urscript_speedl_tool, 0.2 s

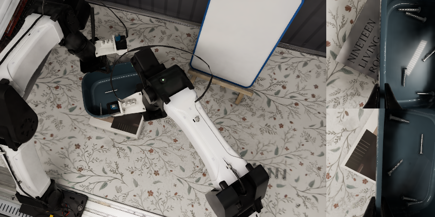R -56 635 216, -33 94 9, -25 -18 95, 7. L -181 639 350, 35 94 -5, 22 -14 -97, 6. Camera 750, 0 95 32, 100 0 0

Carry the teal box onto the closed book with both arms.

speedl(in_tool([-0.004, -0.002, 0.018, -0.01, -0.01, -0.01]), a=5) # right
rq_move(255) # right
speedl(in_tool([-0.007, 0.000, 0.020, 0.01, 0.01, 0.00]), a=5) # left
rq_move(255) # left
